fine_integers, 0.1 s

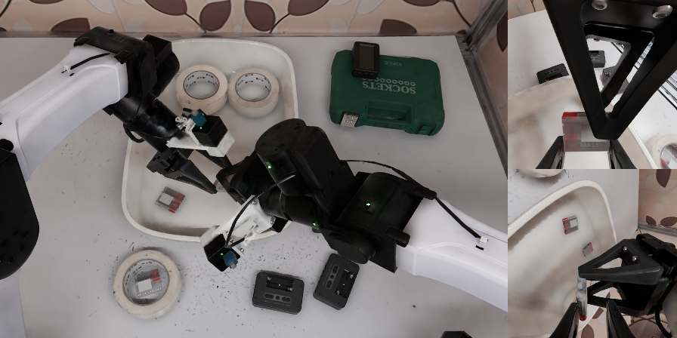R 261 4 198, 49 58 -65, 33 56 75, 25. L 289 28 165, -41 -70 -58, -86 51 0, 41. Camera 0 2 729, 47 -5 -88, -4 -100 4
26131,428,19766,7554,24779,10944,2473,28884,2807,16483,11149,-19570,5761,4127

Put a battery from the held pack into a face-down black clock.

26140,358,18237,7636,25070,10535,2399,28883,2801,16491,11146,-19565,5765,2540
